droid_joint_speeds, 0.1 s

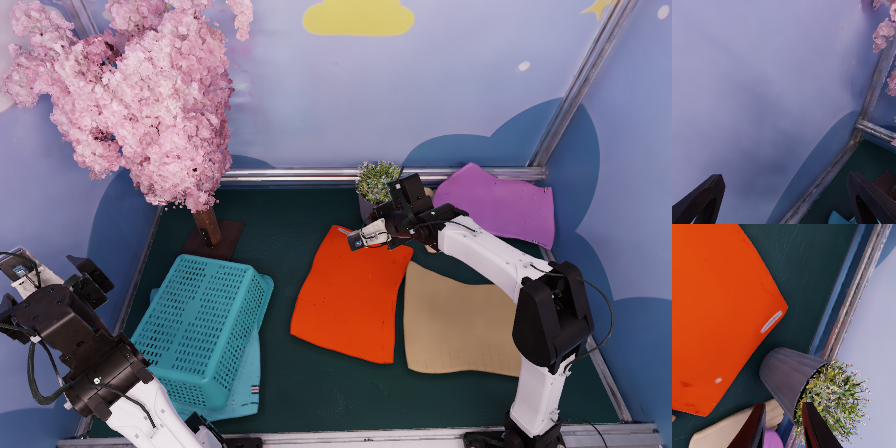R joints 29 108 92 -28 -1 -91, 460 -47 175, 59 35 -73, 63 36 69, 29. L joints 48 41 50 -16 1 0, 197 521 362, 67 73 -12, 74 -68 0, 91. Camera -125 78 885, 64 -3 -77, -3 -100 2

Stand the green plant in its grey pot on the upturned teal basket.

[-0.22, 0.40, 0.66, -0.41, 0.01, 0.01, 0.67, 0.00, 0.00, 0.00, 0.00, 0.00, 0.00, 0.00]
